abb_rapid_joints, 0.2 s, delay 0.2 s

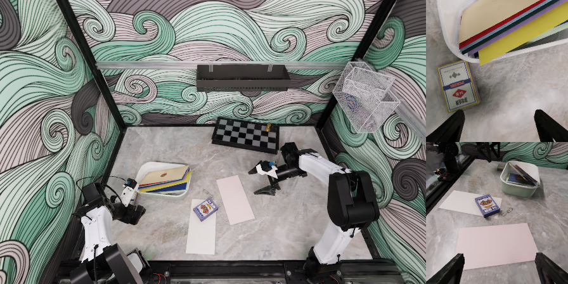R joints 7 104 68 -53 -64 -92, 298 -114 134, -10 89 -44, 99 14 6, 84. L joints 36 63 36 -46 26 52, 216 366 82, 48 -21 -85, -36 -93 3, 85. Camera -128 53 884, 65 0 -76, -1 -100 0
T_ROB_R: MoveAbsJ [7.4,103.7,67.9,-52.9,-64.2,-91.8], vmax, fine, tool0;
T_ROB_R: g_MoveTo 84.4;
T_ROB_L: MoveAbsJ [35.8,62.6,36.0,-46.2,26.4,52.0], vmax, fine, tool0;
T_ROB_L: g_MoveTo 85.0;

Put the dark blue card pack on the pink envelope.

T_ROB_R: MoveAbsJ [12.9,108.2,75.6,-61.1,-58.4,-94.8], vmax, fine, tool0;
T_ROB_R: g_MoveTo 85.0;
T_ROB_L: MoveAbsJ [20.0,48.0,25.0,-44.7,29.7,44.7], vmax, fine, tool0;
T_ROB_L: g_MoveTo 86.4;
